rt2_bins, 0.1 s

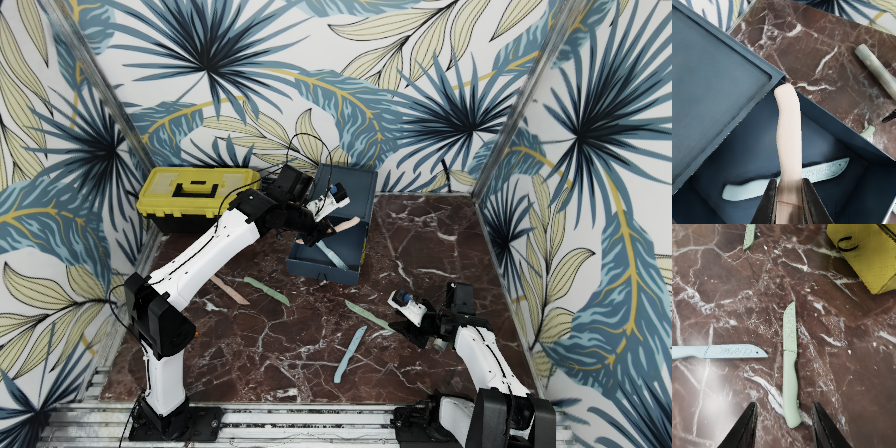R 227 -223 88, 37 65 -66, 87 -50 0, 38. L 387 -49 265, 31 -60 -74, -88 -47 0, 18. Camera -102 -60 920, 61 0 -79, 0 -100 1

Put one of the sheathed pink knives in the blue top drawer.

0 133 134 119 129 128 128 151 128 128 120 132 130 129 255
